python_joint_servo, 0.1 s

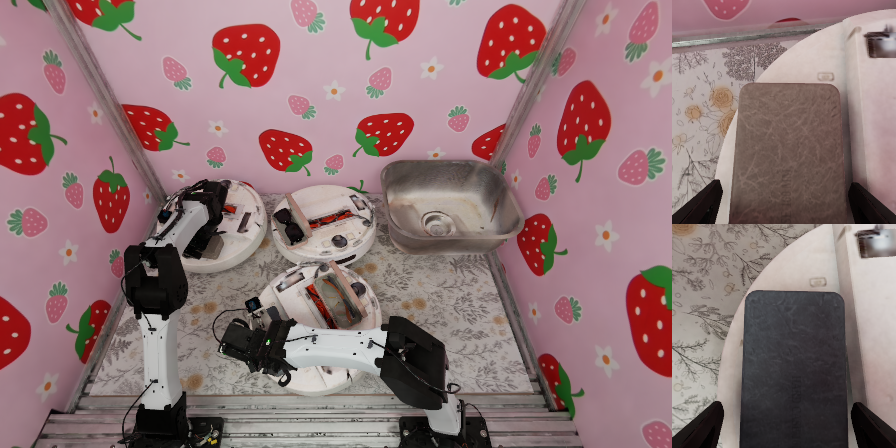R joints 76 113 87 -45 27 42, 185 98 91, 51 15 -85, 45 -89 11, 91. L joints -3 133 117 -65 -35 -81, 488 375 87, 16 56 -81, 98 -18 7, 91. Camera -132 -45 908, 65 -1 -76, -1 -100 1
right.servo_j([1.330, 1.971, 1.510, -0.793, 0.480, 0.729])
right.gripper.move(0.091)
left.servo_j([-0.060, 2.326, 2.050, -1.129, -0.604, -1.419])
left.gripper.move(0.091)

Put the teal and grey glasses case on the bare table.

right.servo_j([1.328, 1.978, 1.474, -0.763, 0.480, 0.730])
right.gripper.move(0.090)
left.servo_j([-0.063, 2.333, 2.024, -1.092, -0.608, -1.425])
